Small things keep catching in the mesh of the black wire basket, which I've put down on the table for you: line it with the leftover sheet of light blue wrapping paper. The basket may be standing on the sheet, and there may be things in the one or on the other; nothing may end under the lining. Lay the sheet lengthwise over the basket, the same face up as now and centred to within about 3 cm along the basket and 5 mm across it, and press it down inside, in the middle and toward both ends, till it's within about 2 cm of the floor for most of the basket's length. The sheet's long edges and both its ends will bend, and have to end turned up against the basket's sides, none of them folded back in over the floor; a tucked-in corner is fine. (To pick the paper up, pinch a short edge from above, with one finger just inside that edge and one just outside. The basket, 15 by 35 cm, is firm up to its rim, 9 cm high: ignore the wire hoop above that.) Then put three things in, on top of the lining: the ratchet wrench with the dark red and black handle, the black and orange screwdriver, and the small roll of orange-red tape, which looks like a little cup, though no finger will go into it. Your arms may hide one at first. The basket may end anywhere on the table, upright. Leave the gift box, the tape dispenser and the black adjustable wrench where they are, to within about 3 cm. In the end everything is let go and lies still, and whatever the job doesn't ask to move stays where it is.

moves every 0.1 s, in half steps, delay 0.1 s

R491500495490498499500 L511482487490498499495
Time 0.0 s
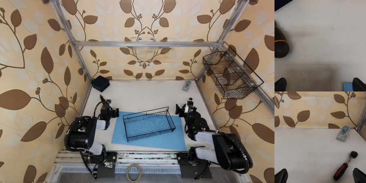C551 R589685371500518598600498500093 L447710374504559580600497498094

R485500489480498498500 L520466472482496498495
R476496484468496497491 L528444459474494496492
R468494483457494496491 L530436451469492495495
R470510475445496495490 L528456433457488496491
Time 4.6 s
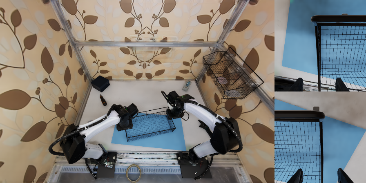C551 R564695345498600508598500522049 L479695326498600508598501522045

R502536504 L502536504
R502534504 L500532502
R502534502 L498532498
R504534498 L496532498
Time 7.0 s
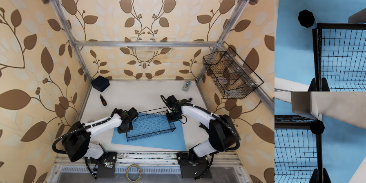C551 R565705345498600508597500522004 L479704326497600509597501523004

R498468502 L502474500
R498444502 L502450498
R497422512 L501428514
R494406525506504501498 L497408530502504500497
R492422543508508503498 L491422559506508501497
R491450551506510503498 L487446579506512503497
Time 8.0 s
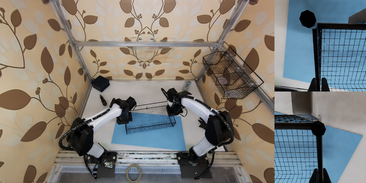C551 R565695353500600504599500516004 L478695340499600505599500517004

R491470559512512503498 L494474587510512501497
R491470559512512503498 L492474589508514501497
R491470555510512503498 L495474581508512501497
R491472559512512503498 L494474587508514501497
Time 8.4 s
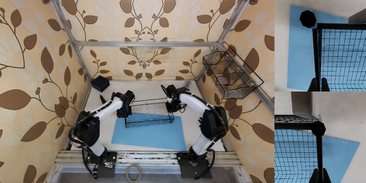C551 R565696361500600504599500511004 L477695352499600505599500511004

R489470559510512503498 L494474587508514501497
R491470551510512503498 L495474577508512499497
R489470557512512503498 L495474583510512499497
R489468557512512503498 L496472585508514499497
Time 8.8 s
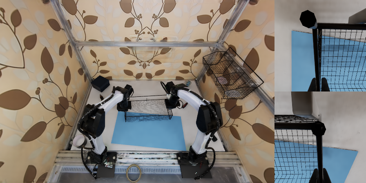C551 R564696368500600504600500506004 L476696363500600505600500507004

R491466553512512503498 L497470579508512499497
R491468557512512503498 L496470585510512501497
R489466559512512503498 L496468585510512501497
R489466553510510503498 L497468575508512501497
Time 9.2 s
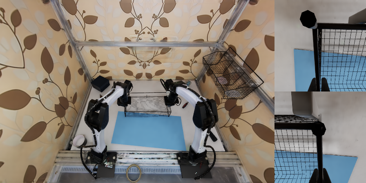C551 R564696375500600504600499501004 L475696375500600505600500501004

R489468555512512503498 L495468581508512501497
R489468555510512501498 L496468585508512499497
R488466547510510501498 L494466571508512499497
R488474547510510501498 L496476565508510499497
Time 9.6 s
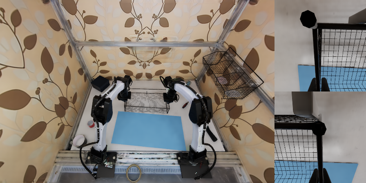C551 R563696383501600505600499495004 L475696388501600506600500496004

R489480539510510503498 L497480560508510499497
R491476529510508503498 L498478544508508499497
R492486523510506503498 L501488528508506499497
R494494519512502503498 L499494516508504499497
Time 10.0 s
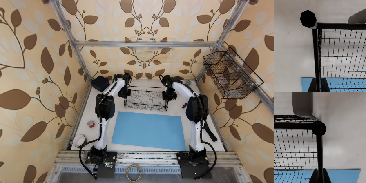C551 R563699386501600504600499492004 L474699394501600505600499493004

R492490519512502503498 L499488514510502501497
R493500515510502503498 L499498514508502501497
R493502515512502503498 L499500514510502501497
R493504515512502503498 L497502514510502501497
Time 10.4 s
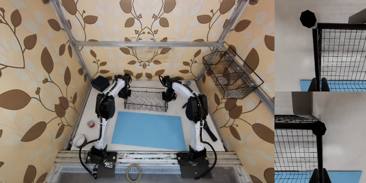C551 R563701386501600503600499492004 L474702394501600505600499493004

R493498515512502503498 L499496514510502501497
R494490519512502503498 L497488516510502501497
R493490517512502503498 L497490514510502501497
R493496517512502503498 L497494514510502501497
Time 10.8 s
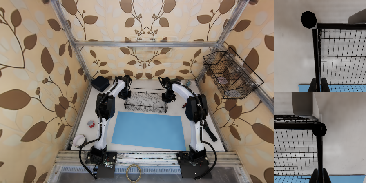C551 R563704386501600503600499492004 L474704394502600504600499492004

R493500517512502503498 L499500514510502501498
R493500515510502501498 L499502514508502501498
R493498513510502501498 L499500514508502501497
R495494514510502501498 L499498514508502501497
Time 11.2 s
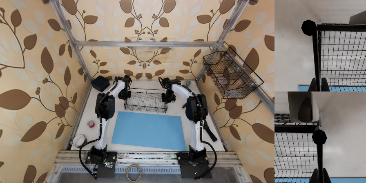C551 R562705386501600504600499492004 L474705394501600505600499493004

R495494514510502501498 L499498514508502501497
R495494514510502501498 L499498514508502501497
R495494514510502501498 L499498514508502501498
R495494514510502501498 L499498514508502501497
R495494514510502501498 L499498514508502501497
R495494514510502501498 L499498514506502501498
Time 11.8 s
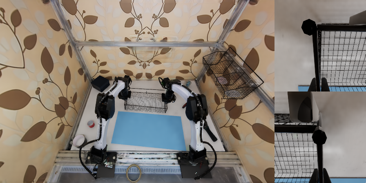C551 R562705386501600504600499492004 L474705394501600506600499493004

R495494512510502501498 L499498514506502501498
R495494512508502501498 L499498514506502501498
R495494512508502501498 L499498514506502501497
R495494512506502501498 L499498514506502501498
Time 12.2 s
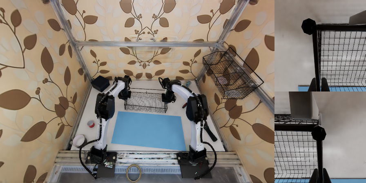C551 R562705386501600506600500492004 L474705394502600506600499492004

R495494512506502501498 L499498512506502501498
R495494512506502501534 L499498512506502501533
R495494512506502501534 L499498512506502501533
R500496500500500500522 L500498502500500500521
R510500477488498495500 L500500480490496499500
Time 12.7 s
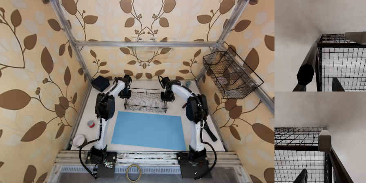C551 R560705392498599515599503490036 L474704399500599514599501490035

R515474467484496495500 L500474474488496497500
R513446467486496495500 L500446474488496497500
R515422465486498495500 L500416474490496497500
R516408456486498495500 L499402472492496497500
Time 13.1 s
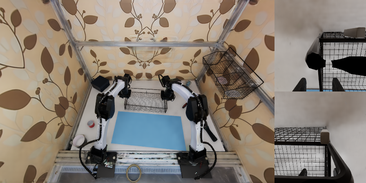C551 R560698392499599515599503490036 L474698398500599514599502490035

R517430446486498495500 L494430458488496497500
R519458438484496495500 L491462449486496497500
R519484438481496494500 L491482447486496497500
R517500442481496494500 L494476452490496497500
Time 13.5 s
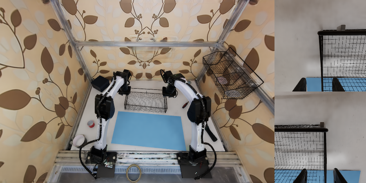C551 R561687390498599517599504490036 L473693395499599510599502490035

R515508444479496494500 L495464462495496494500
R515508446481498494500 L497460466499496494500
R514504451484498495500 L497462466499496494500
R512506455486496495500 L497468472497496494500
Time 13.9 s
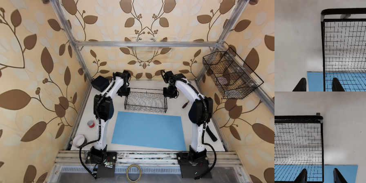C551 R562687387499599515599503490036 L472691392498600509599503490035

R509506461486496495500 L500472480499496494500
R509510465486496495500 L501476484497496494500
R507512467484496495500 L501478484497496494500
R509512467486498495500 L501476484497496494500
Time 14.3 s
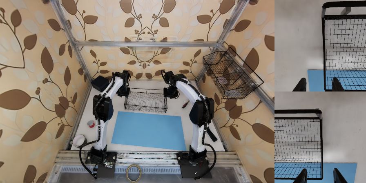C551 R562686386499599515599503490036 L472690392498600509599503490035

R509512469486498495500 L501476484499496494500
R507512471486498495500 L501476486499496494500
R506506479490498497500 L499480490
R503504488494498499500 L499492492
R501504494 L498502496
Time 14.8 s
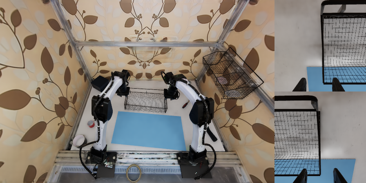C551 R563687383500600510600501490036 L472687390501600510600500491035

L500506500
L500506500
L500506502
L500506502
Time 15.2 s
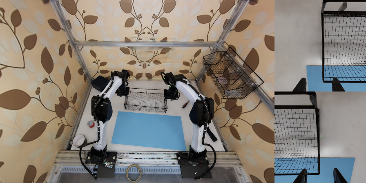C551 R563687382501600509600500491036 L472687390501600509600500491035

L500506502
L500504502
L500506500
L500504500
L500504500
L500504500
R508502481 L492508477
R520506458498500500500 L486512455498502500500
R530506437 L478510434498502500500
R535500439 L480490438506502497500
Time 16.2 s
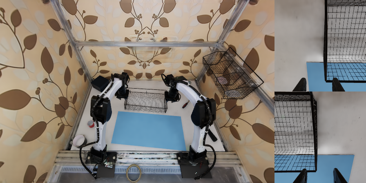C551 R565689375501600506600499492036 L469692381499600501600501491035

R535502441 L481482443512502497500
R535506443502502502500 L481486443512502497500
R535512443 L481496440510502497500
R535514441498502502500 L479500440506502497500
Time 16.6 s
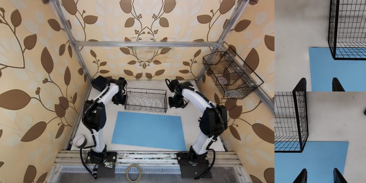C551 R571689363501600507600499492036 L466691369500600503600501492035

R537512438 L479500440506502497500
R537512438 L479500440506502497500
R535512439 L480502436506502497500
R534512437498500502500 L480504434506504497500
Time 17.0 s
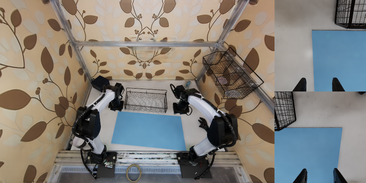C551 R577691350501600506600499491036 L461693357500600502600500492035

R534512437 L478504434504504500500
R534514437 L478506436
R522512458496498500500 L486504459
R519510462 L489504467
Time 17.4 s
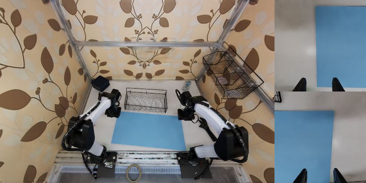C551 R583692340501600507600500491036 L458694345500600502600500492035

R519512464494500501500 L490504473
R522514458492500501500 L489504467500502500500
R517508466494500501500 L490502475
R513508471492500501500 L495500486
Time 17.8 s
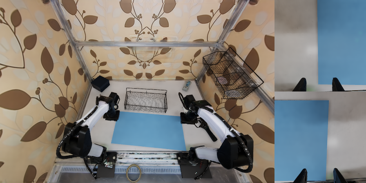C551 R586693335501600507600500491036 L457694341500600503600500492035

R512508473492500501500 L497502490
R512510473490500501500 L497500494
R510508475492500501500 L497500494
R510508475492500501500 L498500496
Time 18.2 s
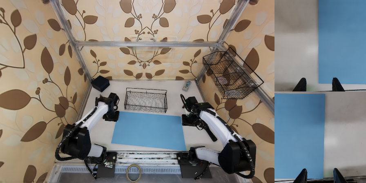C551 R587693332501600507600500492036 L456694341500600503600500492035

R510508475492502501500 L497500494
R510508475492502501500 L500500496
R506508479492502501500
R505506486492500501500
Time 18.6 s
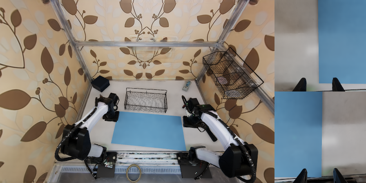C551 R588694329501600507600500491036 L456694340500600503600500491035

R503506490492500501500
R501506492492502501500
R501506492492502501500
R501506492492502501500
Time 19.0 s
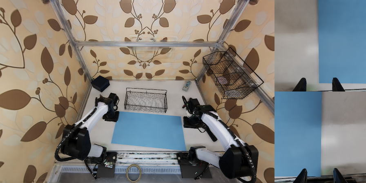C551 R589694329501600507600500492036 L456694340500600503600500491035

R501506494492502501500
R502504496494502501500
R500502498
hold
